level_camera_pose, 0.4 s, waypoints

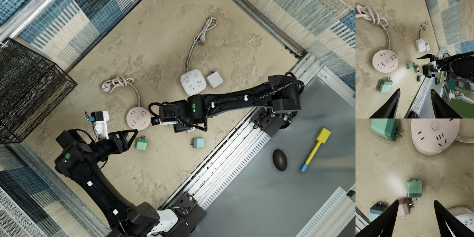R -11 934 75, -29 96 -5, -21 -2 98, 67. L -170 807 12, 61 65 45, 70 -71 7, 57. Camera 1011, 0 100 8, 100 0 0
R497734269471596495479498598067 L458702253561565545570429507057

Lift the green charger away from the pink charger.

R499736269476597494477500597067 L458702253562564545570429507057
